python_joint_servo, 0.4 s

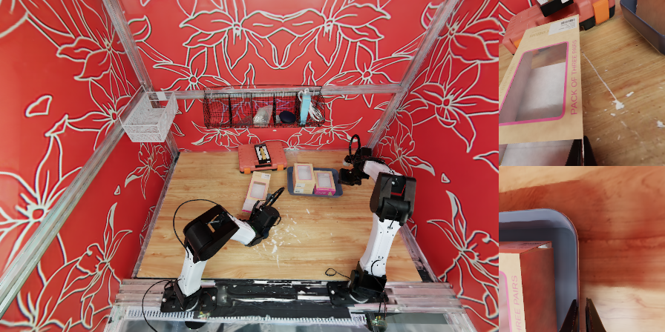R joints -15 126 95 -43 -14 -3, 476 -396 33, 35 18 -92, -15 -96 -24, 10. L joints -53 116 49 31 -40 -6, 357 10 31, 88 -10 -46, -25 -93 -28, 1. Camera -135 55 868, 67 1 -74, -3 -100 -4
right.servo_j([-0.269, 2.191, 1.657, -0.744, -0.251, -0.045])
right.gripper.move(0.010)
left.servo_j([-0.927, 2.028, 0.857, 0.542, -0.703, -0.103])
left.gripper.move(0.001)

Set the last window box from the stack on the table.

right.servo_j([-0.269, 2.187, 1.658, -0.749, -0.252, -0.045])
right.gripper.move(0.000)
left.gripper.move(0.000)
